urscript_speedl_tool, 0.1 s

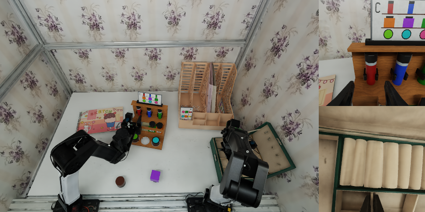R 370 811 341, 35 94 -3, 12 -7 -99, 2. L -134 727 540, 21 0 98, 98 0 -21, 46. Camera 873, 0 76 65, 100 0 0

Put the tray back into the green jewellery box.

speedl(in_tool([-0.024, 0.021, 0.011, -0.04, -0.01, -0.04]), a=5) # right
rq_move(255) # right
speedl(in_tool([0.000, 0.000, 0.000, 0.00, 0.00, 0.00]), a=5) # left
rq_move(123) # left
